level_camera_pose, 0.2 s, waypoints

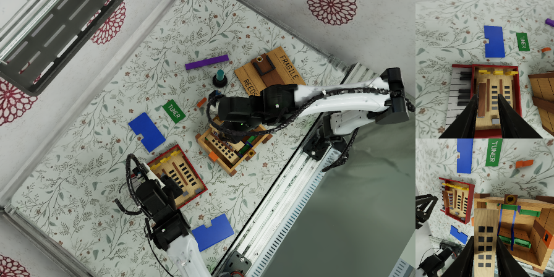R 56 814 170, -40 91 -13, 64 38 66, 32. L -149 874 35, -25 80 54, 81 -13 57, 33. Camera 985, 0 98 19, 100 0 0
R514704293460591487564538566032 L463719259475580554581487557033

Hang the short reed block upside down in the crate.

R519704294474596506570515570020 L464725255472587541583501556034
